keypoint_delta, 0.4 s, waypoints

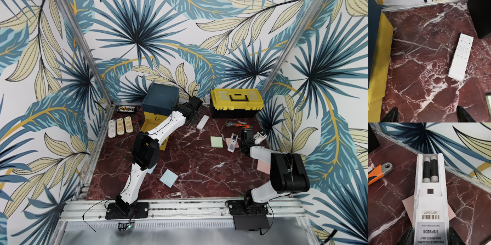R 480 824 470, 64 59 49, 61 -1 -79, 40. L 72 733 587, 12 81 58, 99 -3 -16, 62. Camera 901, 4 80 60, 100 -5 0

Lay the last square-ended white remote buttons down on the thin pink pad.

R500500500524500469476500531 L562589543546489469559485529
